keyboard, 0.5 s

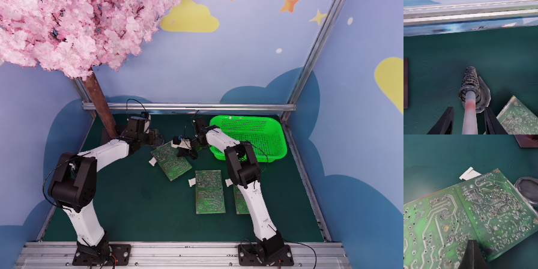R -102 830 544, -78 61 -14, -17 0 98, 0. L -249 765 624, 8 65 76, 99 1 -11, 39. Camera 879, 1 77 63, 100 -1 0

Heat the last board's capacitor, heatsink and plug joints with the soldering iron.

R> r1 w1 L> r1 s2 x39
